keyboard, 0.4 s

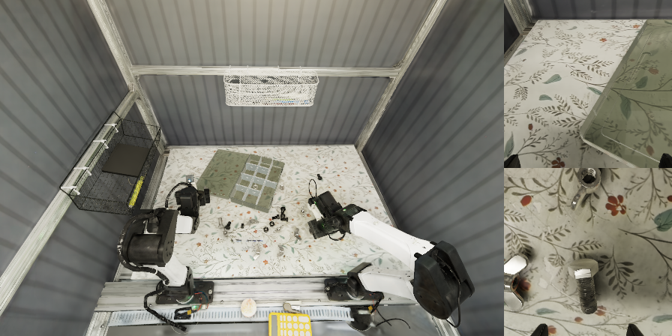R 271 816 345, -9 96 25, 95 0 32, 52. L -265 796 523, -20 42 89, 98 9 18, 94. Camera 877, 0 77 64, 100 0 0

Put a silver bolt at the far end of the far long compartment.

R> a2 f17 w4 q10 j1
